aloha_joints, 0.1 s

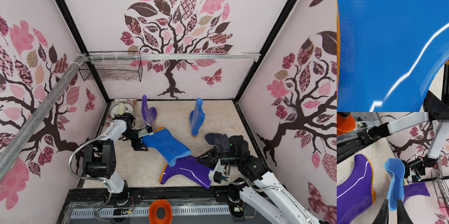R joints 26 35 35 -31 -55 -94, 114 -94 238, 8 95 -31, 41 25 88, 13. L joints -4 97 67 -66 35 71, 266 194 103, -10 -57 -82, -94 -22 27, 81. Camera -123 60 882, 64 -1 -77, -2 -100 0
[-0.071, 1.686, 1.173, -1.159, 0.611, 1.242, 0.85, 0.461, 0.619, 0.610, -0.540, -0.952, -1.637, 0.14]

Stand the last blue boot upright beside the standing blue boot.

[-0.069, 1.689, 1.181, -1.174, 0.673, 1.251, 0.42, 0.472, 0.626, 0.611, -0.448, -0.886, -1.586, 0.13]
